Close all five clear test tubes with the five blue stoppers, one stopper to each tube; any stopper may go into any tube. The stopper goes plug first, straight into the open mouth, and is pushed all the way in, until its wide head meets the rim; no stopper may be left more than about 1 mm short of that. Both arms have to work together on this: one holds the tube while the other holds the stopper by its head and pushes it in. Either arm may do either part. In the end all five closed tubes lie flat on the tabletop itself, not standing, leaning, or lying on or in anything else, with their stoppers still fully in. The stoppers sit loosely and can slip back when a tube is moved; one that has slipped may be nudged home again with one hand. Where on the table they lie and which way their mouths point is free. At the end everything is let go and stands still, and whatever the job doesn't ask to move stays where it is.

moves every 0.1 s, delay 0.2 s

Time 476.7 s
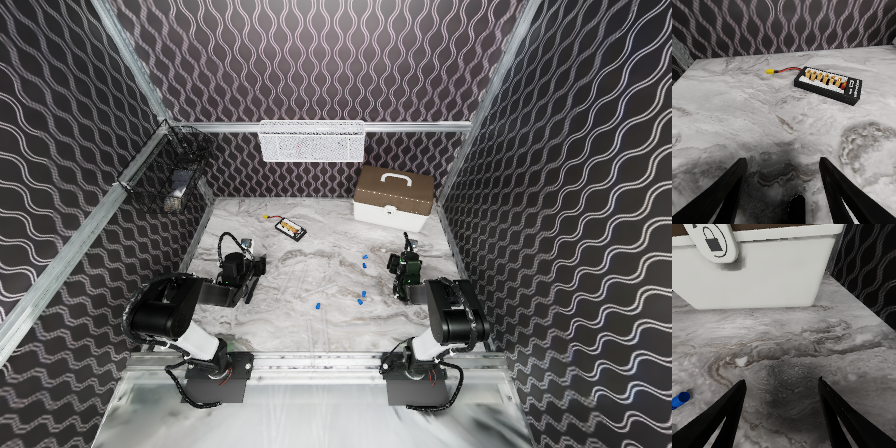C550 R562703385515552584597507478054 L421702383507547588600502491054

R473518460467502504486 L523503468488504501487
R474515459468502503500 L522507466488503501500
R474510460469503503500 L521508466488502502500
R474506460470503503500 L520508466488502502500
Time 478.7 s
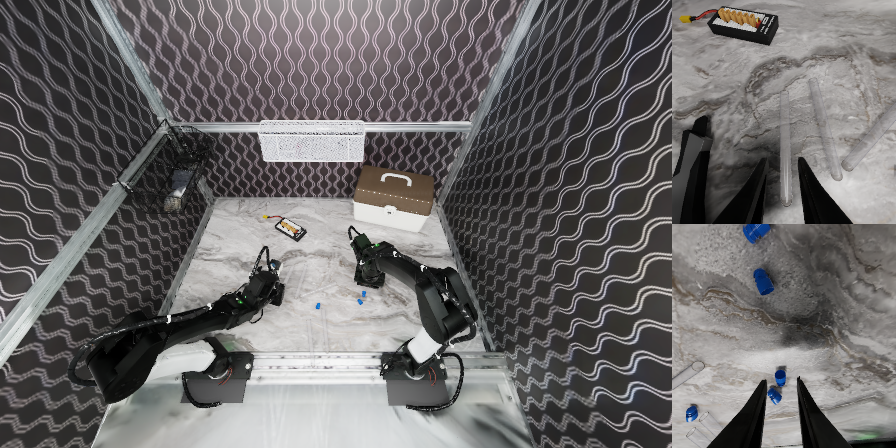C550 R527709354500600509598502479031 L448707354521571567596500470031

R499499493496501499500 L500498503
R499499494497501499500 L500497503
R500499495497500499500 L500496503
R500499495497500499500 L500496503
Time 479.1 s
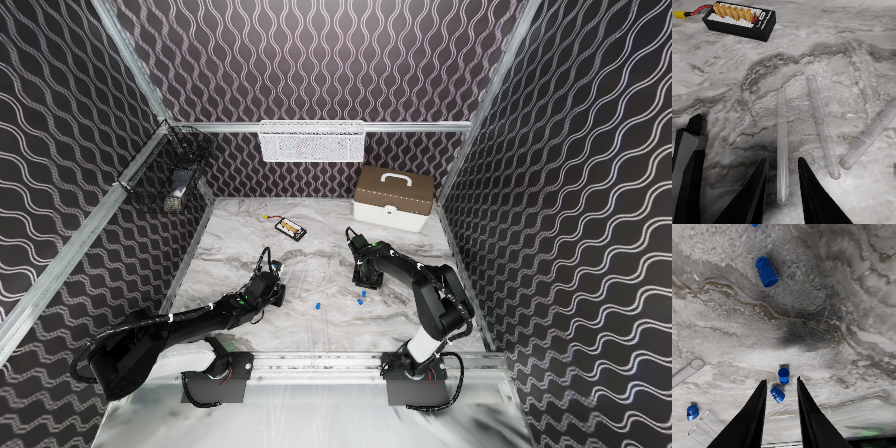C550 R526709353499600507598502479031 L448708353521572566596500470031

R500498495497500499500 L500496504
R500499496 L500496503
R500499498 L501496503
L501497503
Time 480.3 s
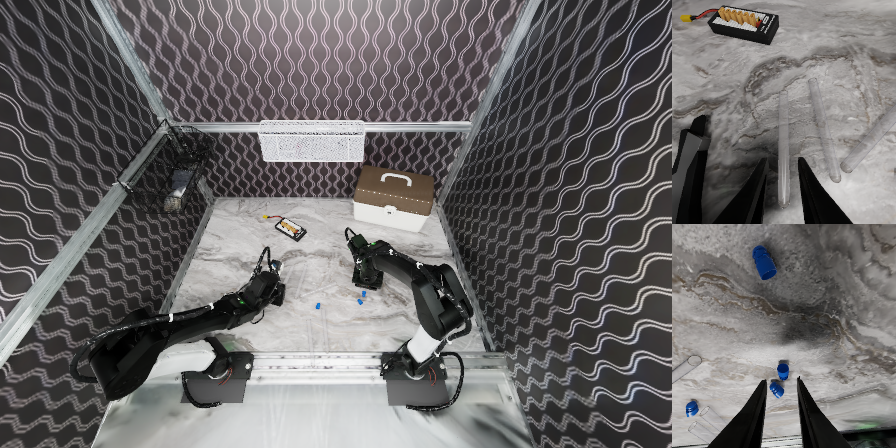C550 R526709352500600504598500479031 L448707354520571568596500472031

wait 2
R500507500500499500500 L500507500
R500512499500498500500 L500512500
R500515499500497500500 L500516500
R501517497500496499500 L498518498
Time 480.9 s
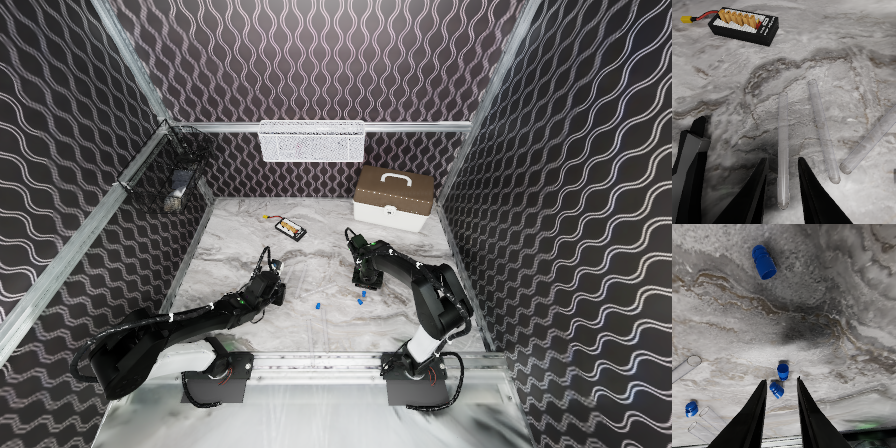C550 R525710353500600504598501479031 L449708355520570568596500472031

R501517495499496499500 L497517496
R501516495499496499500 L497516496
R501515496500496499500 L498514496
R502514495500496499500 L497515496
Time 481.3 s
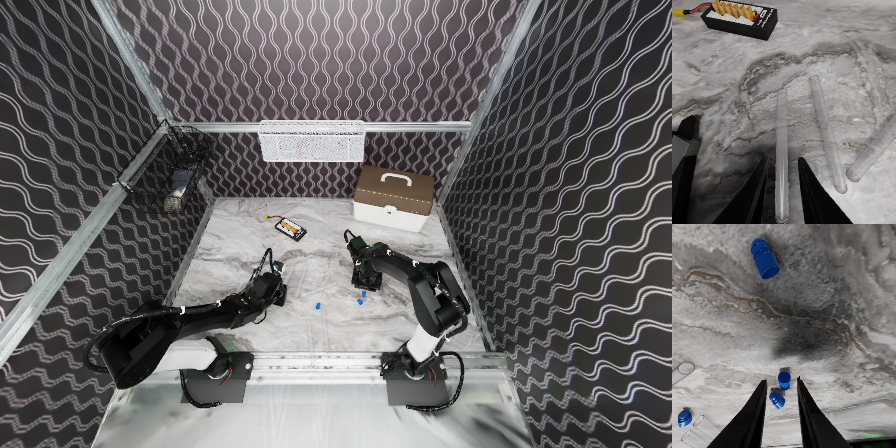C550 R525713352500600504598500480031 L449711355520570568596500472031

R502513495500496499500 L497514496
R502510496500497499500 L497511496
R502508496499497499500 L497508496
R503507496 L496506495
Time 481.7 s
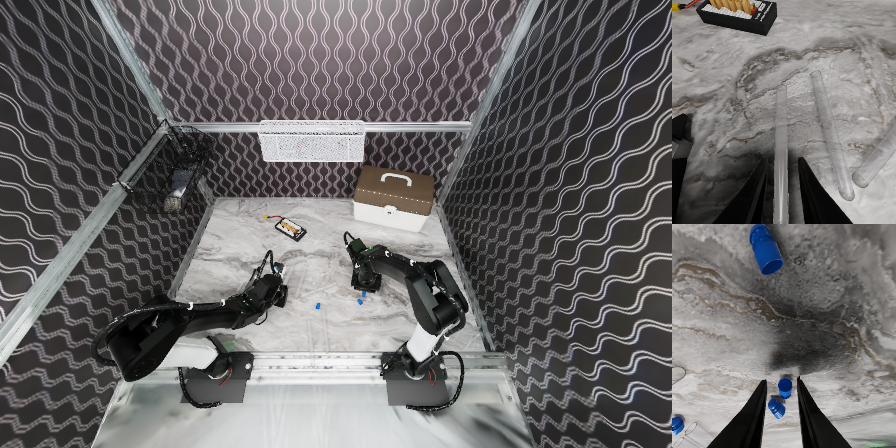C550 R525715352500600504598501482031 L449714355520570568596500472031

R503506495 L496507494
R503505495 L495508493
R503505495 L495508494
R503505495 L496507495
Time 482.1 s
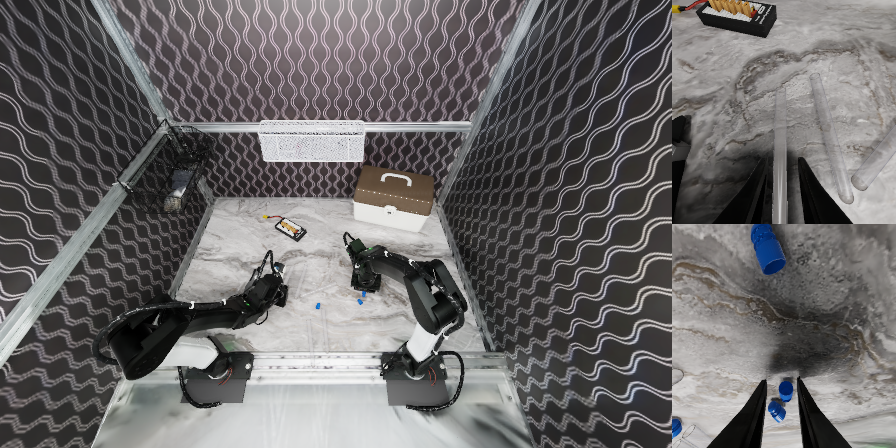C550 R525716352500600504599501483031 L449714355521570569596499472031

R503503496 L498504497
R501501499 L500502498
hold
hold
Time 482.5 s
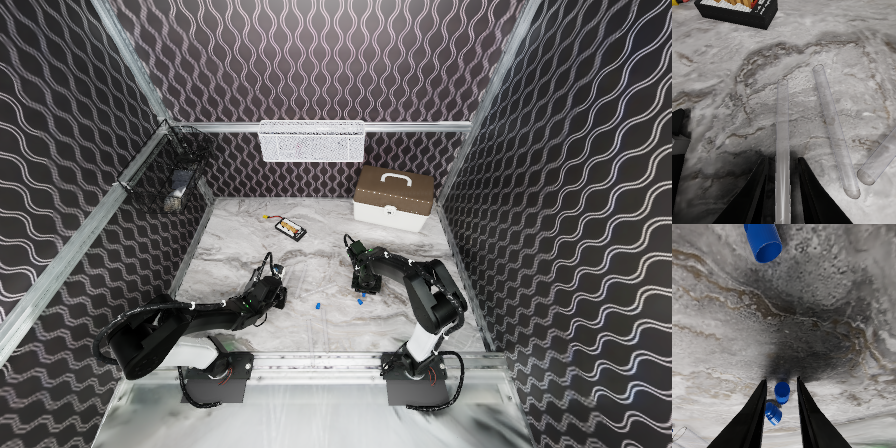C550 R526717351501600503599500484031 L448715354520571568596500472031

hold
hold
R500500500501500500477 L500501500500500499477
R500500500501500500477 L500501500500500499477
R500500500500500500489 L500500500500500500489
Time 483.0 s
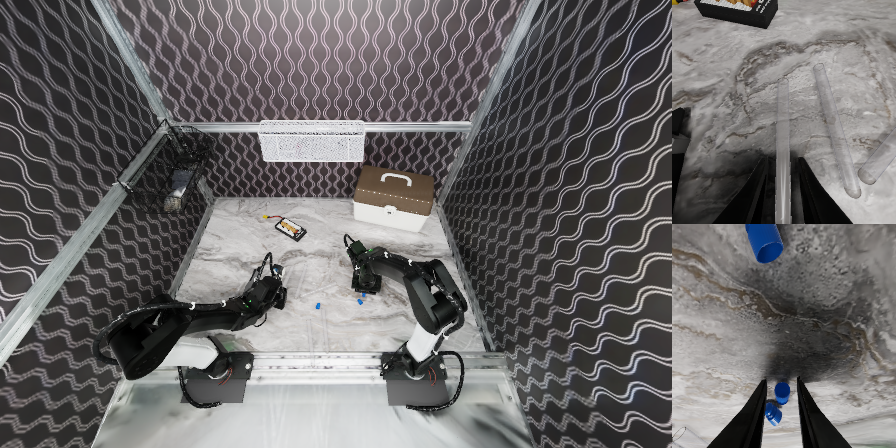C550 R526717351501600503599500485019 L448715354520571568596500472019

R501499500500500500494 L501500500500500500495
R501499500500500500494 L501500500500500500495
R501499500500500500495 L500500500500500500495
R500478500 L500479500
R501456500 L500457500
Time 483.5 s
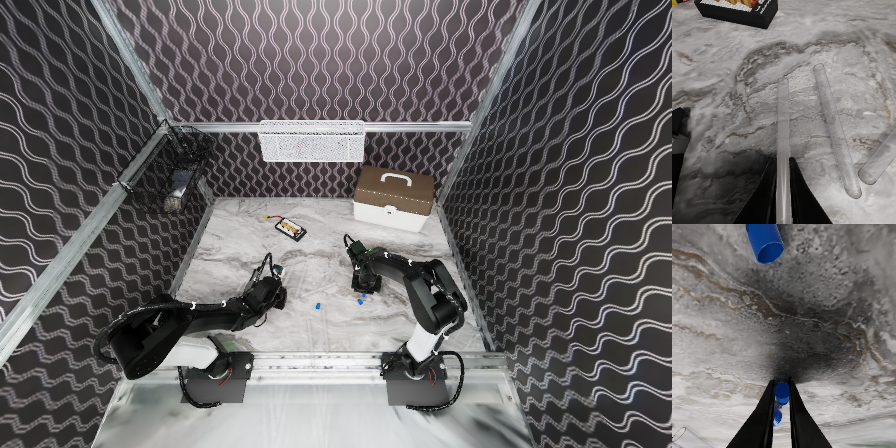C550 R526717351501600503599500485014 L448715354520570568596500472013

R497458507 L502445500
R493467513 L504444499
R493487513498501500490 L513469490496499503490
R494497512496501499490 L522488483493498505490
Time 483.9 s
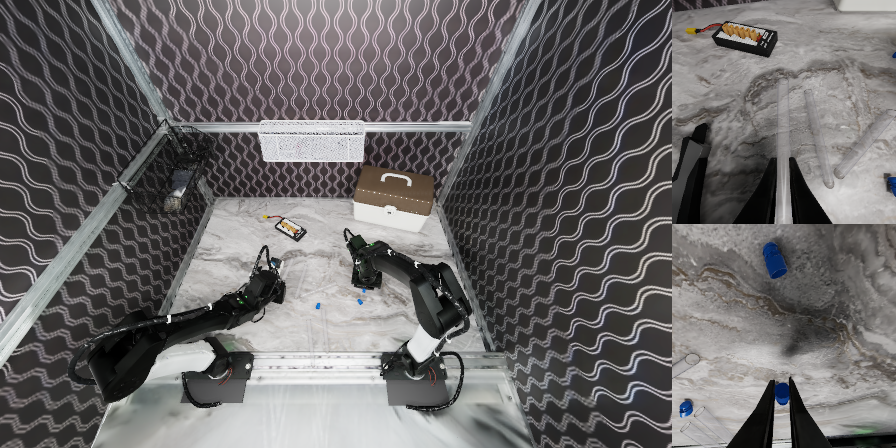C550 R524707354499600506599502485014 L450699356524566572596497471013

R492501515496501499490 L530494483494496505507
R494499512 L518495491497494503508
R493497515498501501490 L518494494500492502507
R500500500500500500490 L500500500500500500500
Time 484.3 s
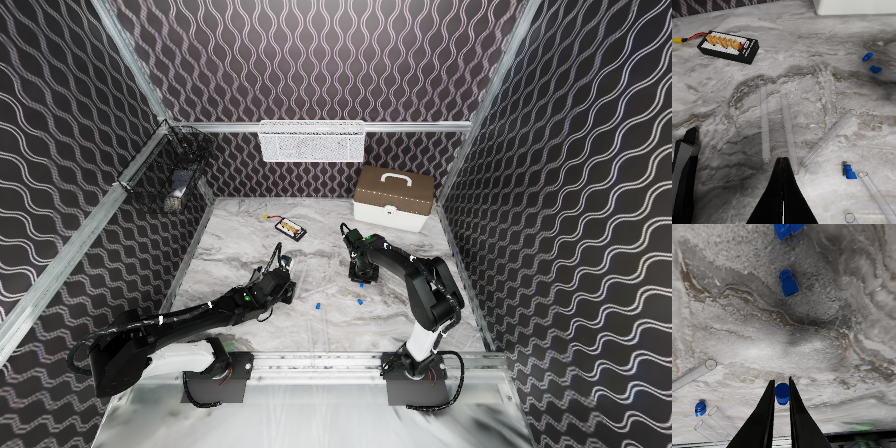C550 R522708358501600503599499485014 L462696350523571566595498469006

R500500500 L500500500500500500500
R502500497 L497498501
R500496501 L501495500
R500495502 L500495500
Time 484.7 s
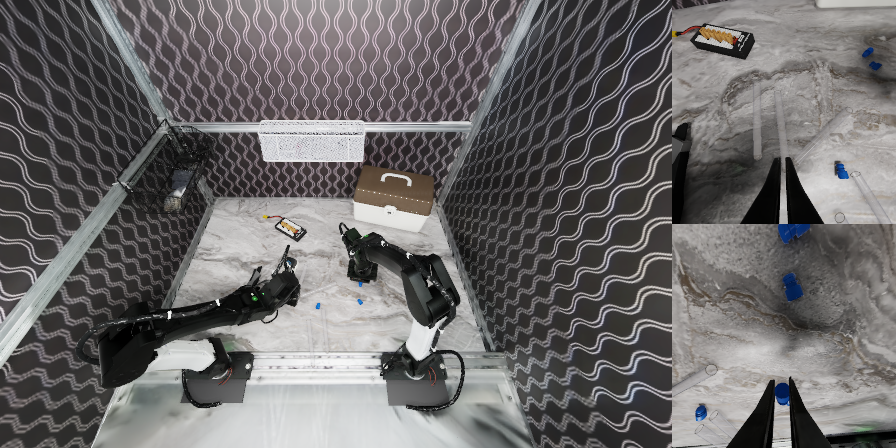C550 R522709357502600501599498485014 L462698350521572566595499470006

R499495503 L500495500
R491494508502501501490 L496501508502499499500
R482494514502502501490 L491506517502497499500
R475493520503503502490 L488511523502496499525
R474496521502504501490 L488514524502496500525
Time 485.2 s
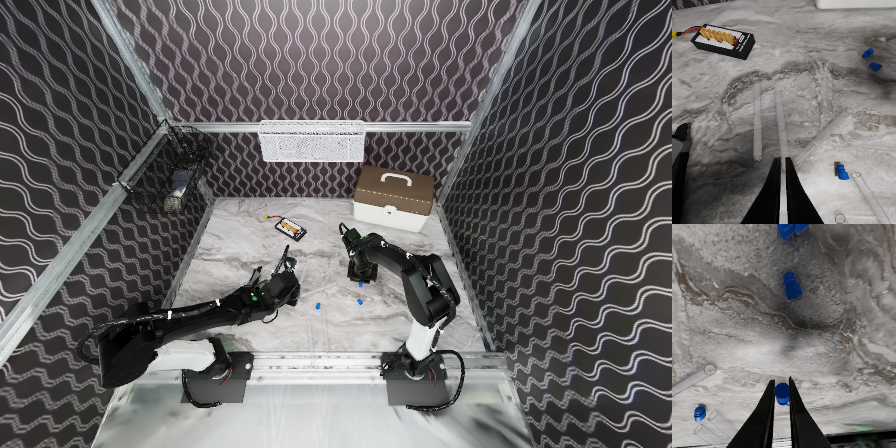C550 R521708358501600502599499485014 L461698352521571567596498471006

R480499516500504500490 L492512520502498500513
R484499512500504500490 L495508517
R488499509500504499490 L498505514502500499500
R491499507500504499490 L498504512
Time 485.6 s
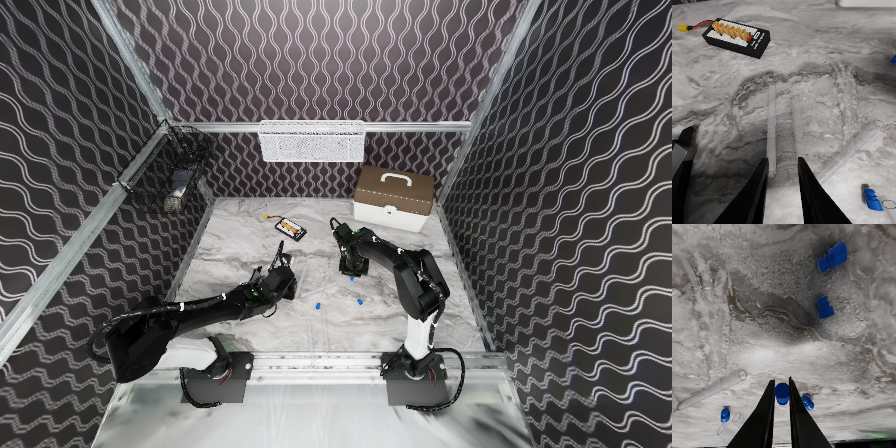C550 R513708364499600505599501484014 L457703358517571568597499477031

R492499507499504499490 L498505510502500500500
R493499508499504499490 L497505509
R492499508500503499490 L497505508
R492500507 L496505509501499500500
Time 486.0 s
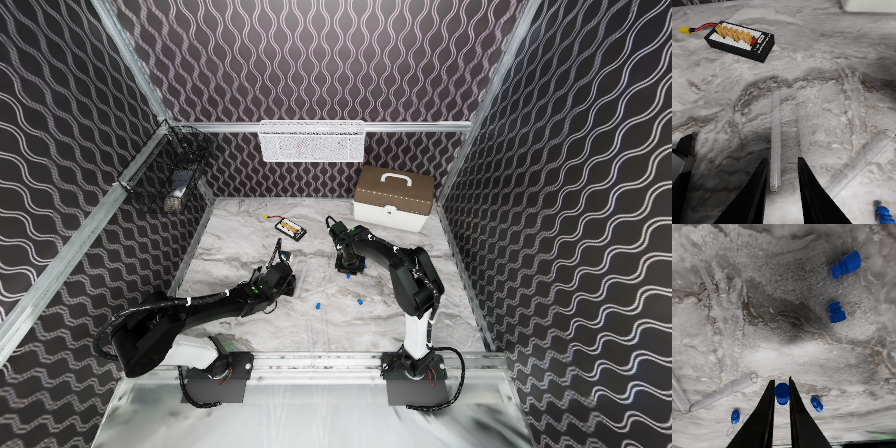C550 R510707366499600505598502482014 L456704361517570569597498478031

R493500506 L496504508
R495500505 L498504505
R498500504500503499490 L499502503
R499500503 L499502501
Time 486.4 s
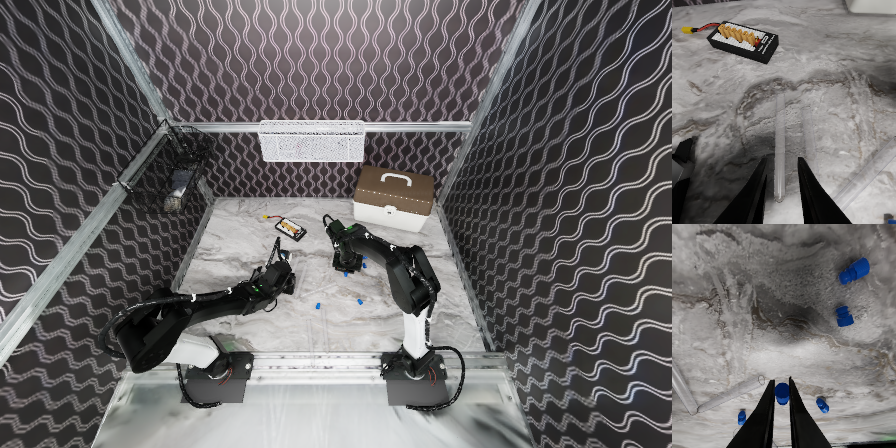C550 R508707367499600506598502482014 L455705363516570570598498479031

R499501503 L499502501
R499501503 L498502501
R499501503 L498502501
R499500502 L499502500
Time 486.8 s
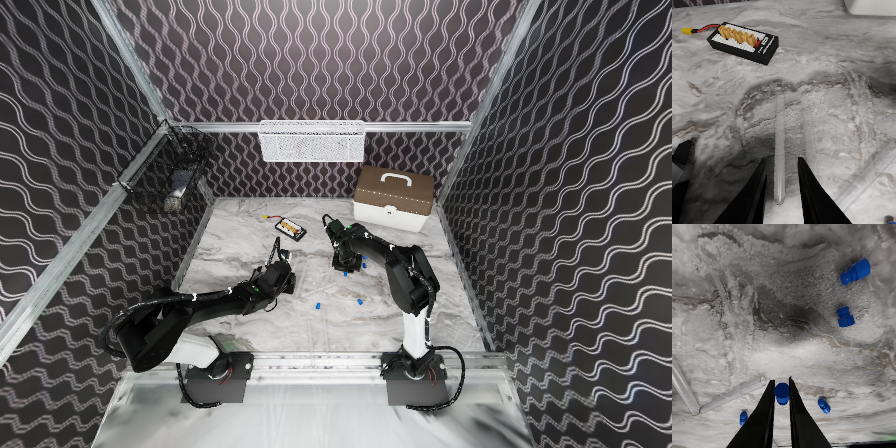C550 R508707367499600506598502481014 L455705364517569570598498479031

L500502500
hold
hold
hold
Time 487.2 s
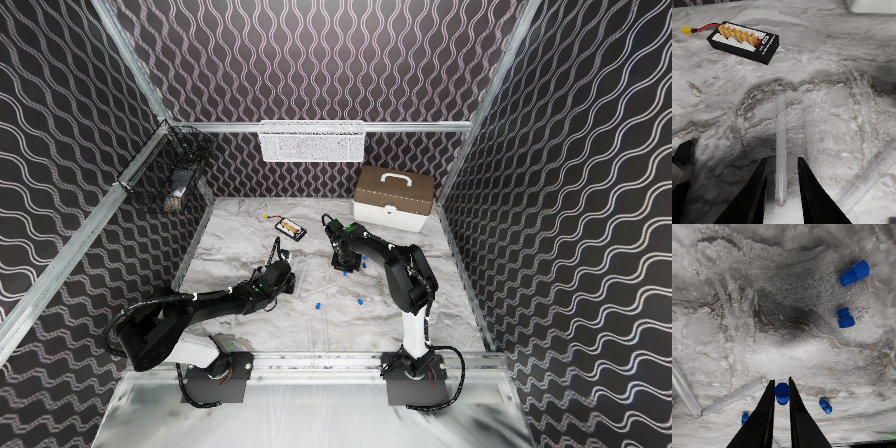C550 R508707368500600506598501480014 L455706364516570570598499479031

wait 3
L499508500
L499514500499500501500
L498518500
L499515501
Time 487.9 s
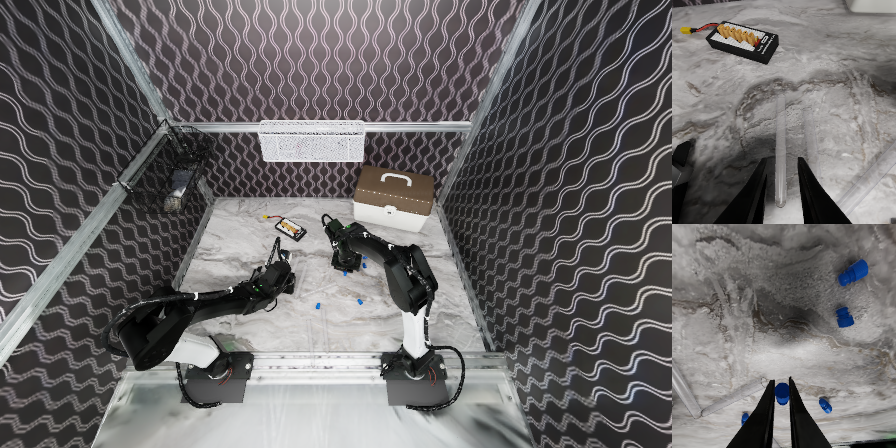C550 R508707368500600506598501480014 L454708364516570570598499479031

L500510503
L501507503
L501506503
L501506503
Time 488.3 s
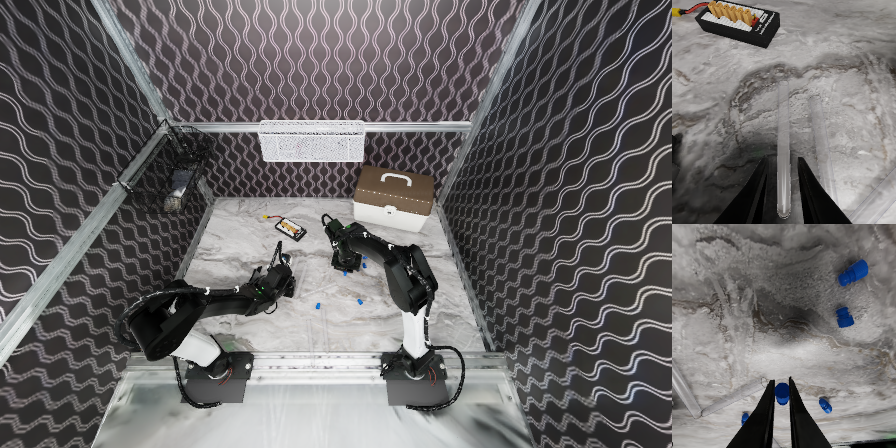C550 R508707368500600506598501480014 L454713363515571568598500479031

L501506503501499500500
L501505502
L500502502
hold
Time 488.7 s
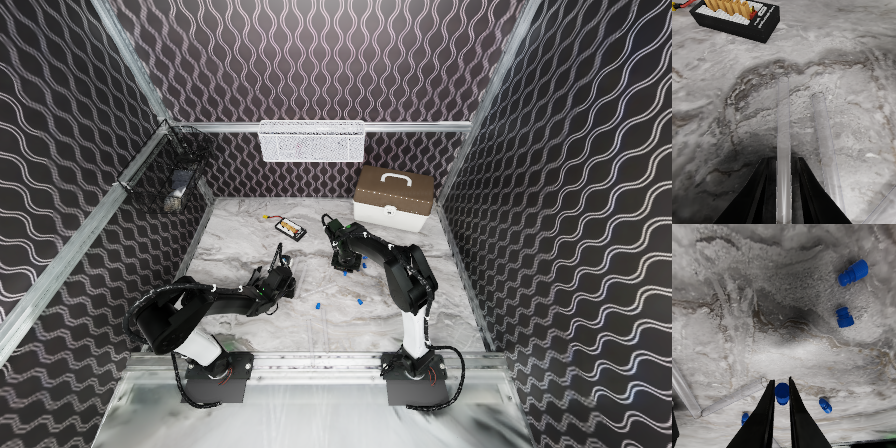C550 R508707368500600506598501480014 L454716364515571568598500478031

hold
hold
hold
hold
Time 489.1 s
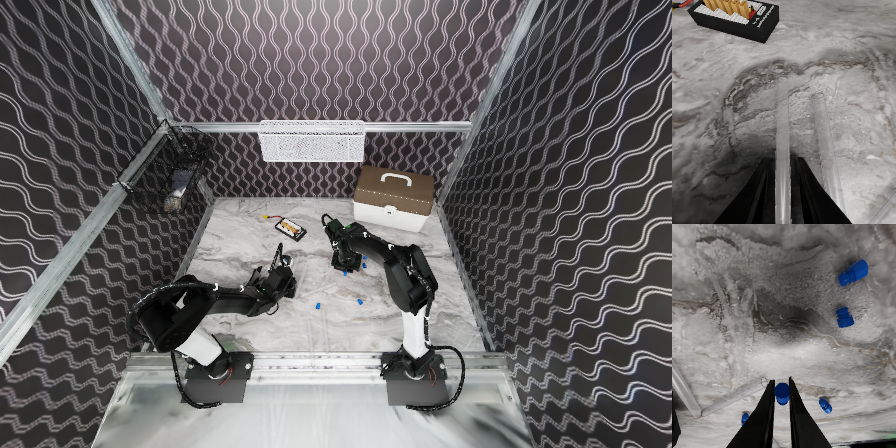C550 R508707368500600506598501480014 L454716364515571569598500478031

L499500500500499500478
L499500500500499500478
L499500500500500500489
L499500500500500500495
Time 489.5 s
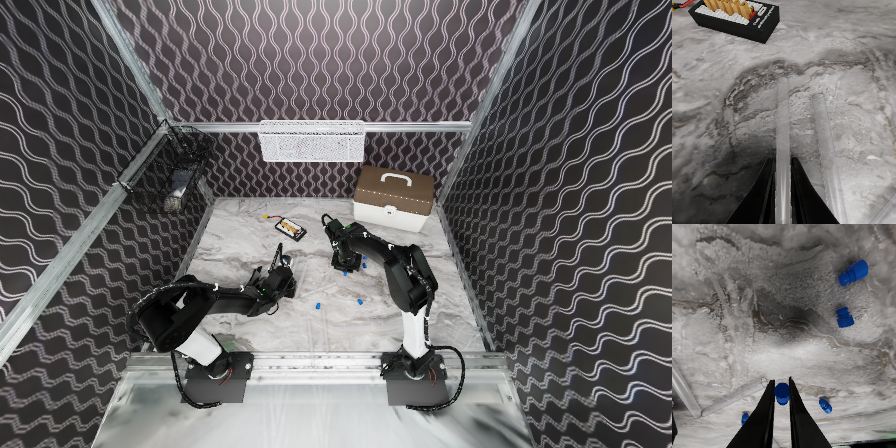C550 R508707368500600506598501480014 L454716364515571569598500479013

L500500500500500500495
L500500500500500500495
L500485500
L500470500
L500457500
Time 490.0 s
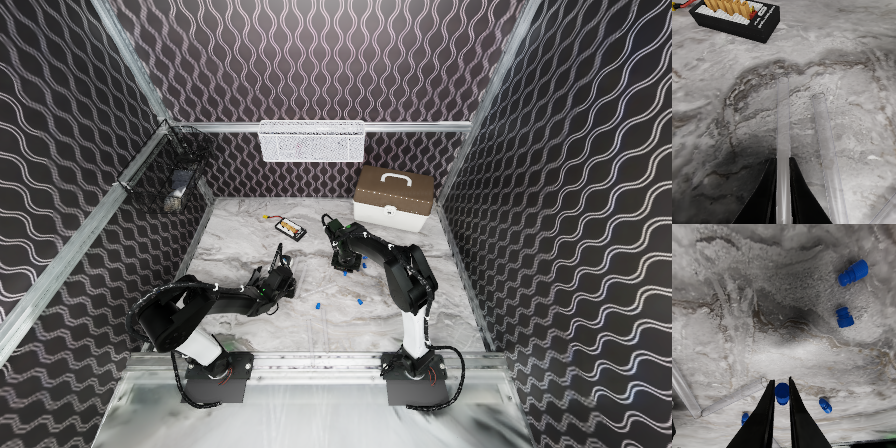C550 R508707368500600506598501480014 L454716364515571569598500479013

R501501503499500500490 L504449502
R501501506498500501490 L504452499
R502502509497500501490 L514468489497500502490
R504503508496499501490 L524480481496499502490
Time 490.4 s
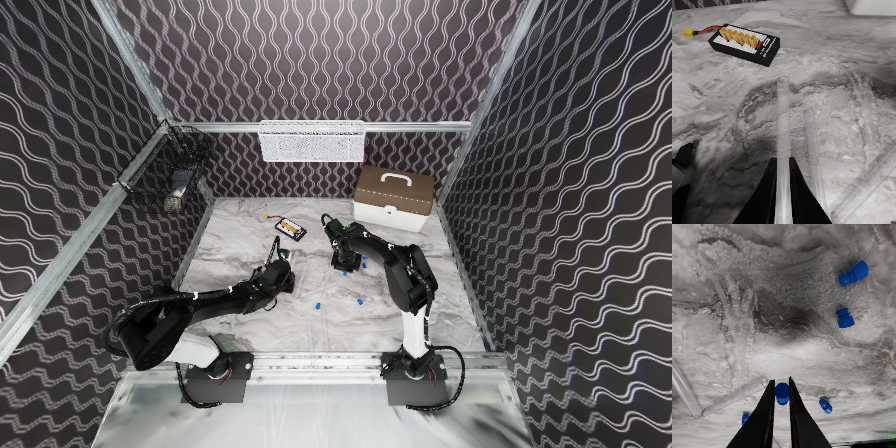C550 R507707369500600506598501480014 L455701365516568571598498479013

R506503506495499500490 L533486477497499502490
R506503506495499501490 L534491478498497501490
R505503507494499501490 L533495481498495501490
R505504507494499501490 L533497481499495501490
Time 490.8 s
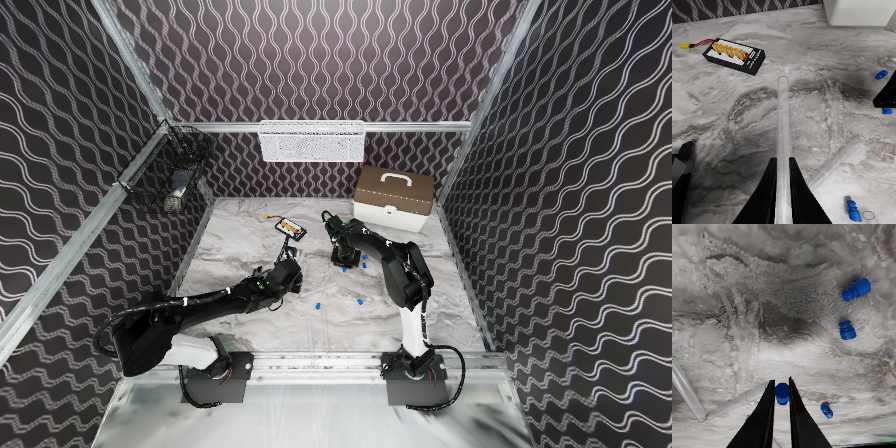C550 R507707372500600505598501480014 L466696359518570569597499476013

R505504504495499501490 L521495489499495500490
R506505503494499501490 L522494489500495500490
R506505504493499501490 L526494487500495500490
R505506509493499501490 L534494484500495500490
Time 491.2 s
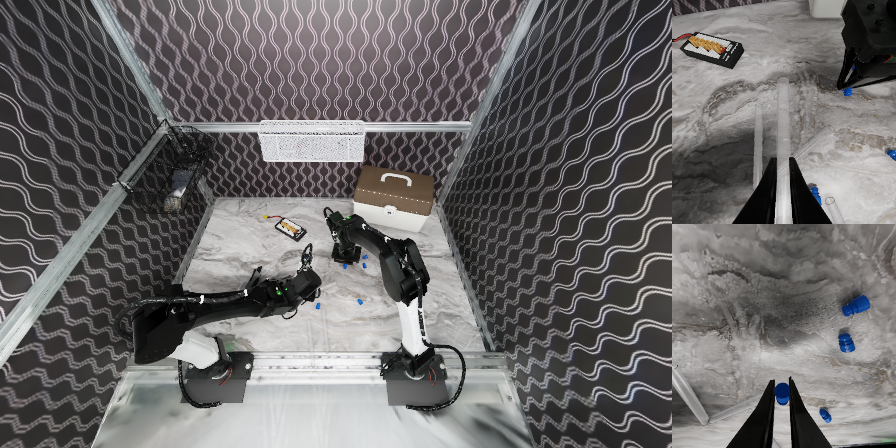C550 R508708375499600502598501481014 L475697354516571568597500477013

R505506505494499501490 L525495486500497500490
R505508498494499501490 L522495488500496500490
R504509493495499501490 L524495486500495501490
R503511493495499501490 L534495483501496501490
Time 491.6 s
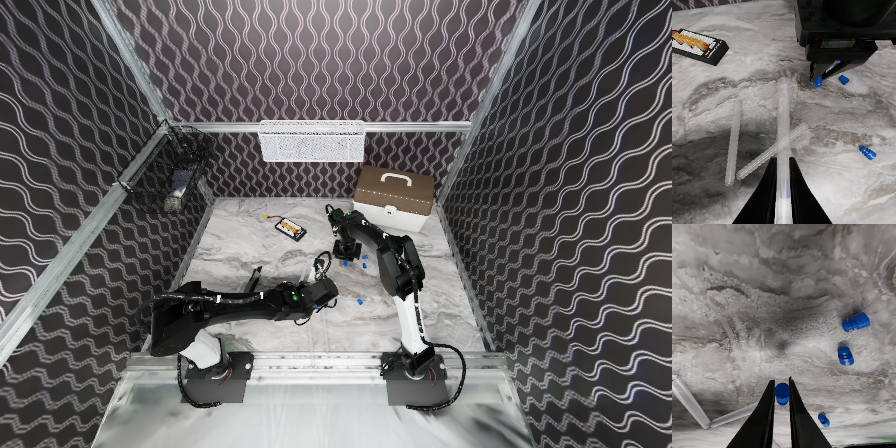C550 R509709379499600499598500482014 L486696349516571568598499478013

R504511494495500501490 L526496485
R503513492495500501490 L520505487500497501490
R503514490496500501490 L519512488500496502490
R503514489497500501490 L525516487500496502490
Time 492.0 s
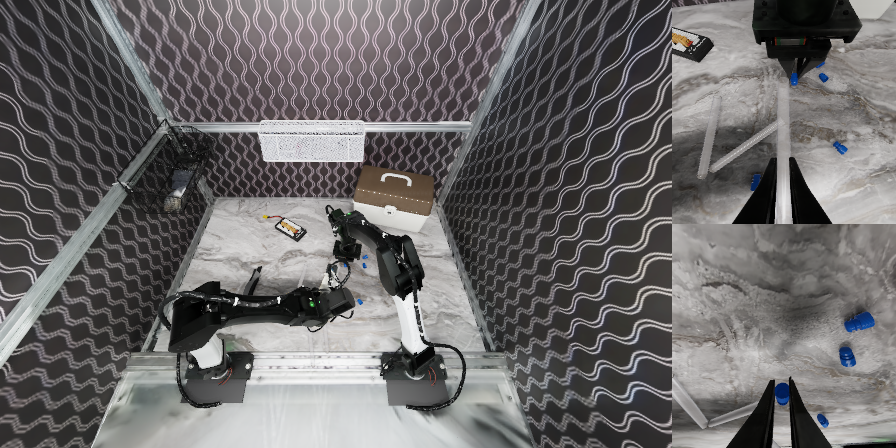C550 R508710378499600497598501482014 L497697343517571568598498478013

R503513489497500501490 L519523488
R502509491 L509523493
R501505494 L502522499
R500504493 L500520501
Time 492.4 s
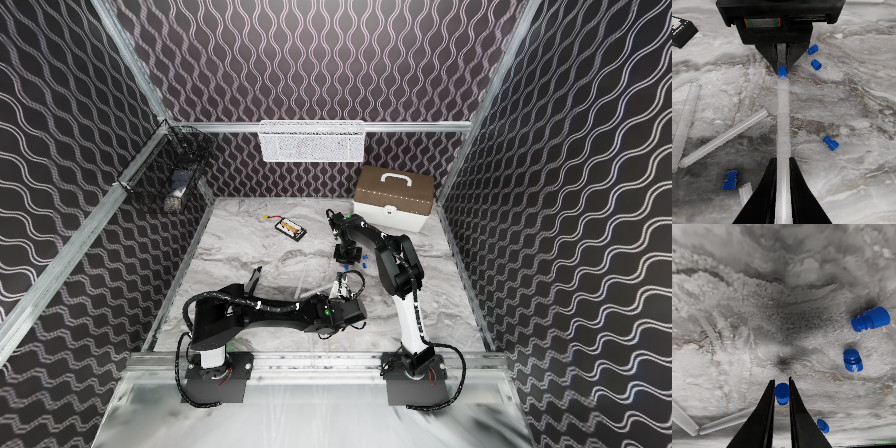C550 R509714376500600496598500482014 L503705340514572568598500480013

R500502493 L499519501
R500501493 L499512500
R500501493 L499509500
R499500493 L499508500
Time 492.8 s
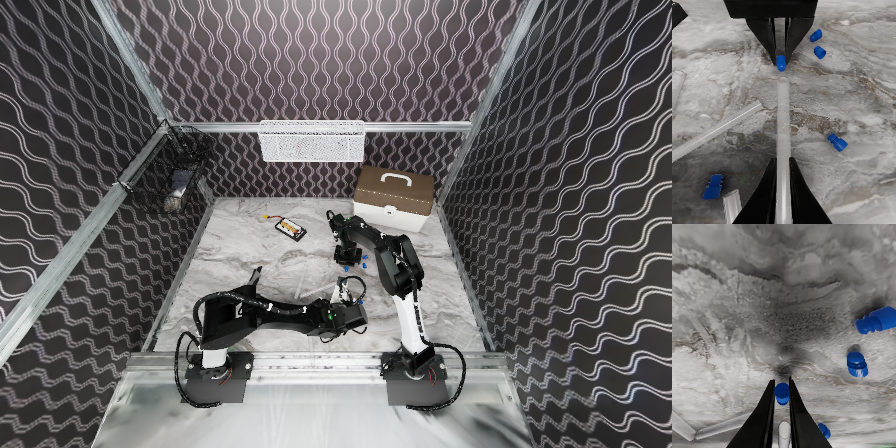C550 R509715376500600496598500482014 L504711340514572568598499481013

R500500492 L497511500
R499500491 L496513500
R499499492 L496513500
R498496495 L497512500
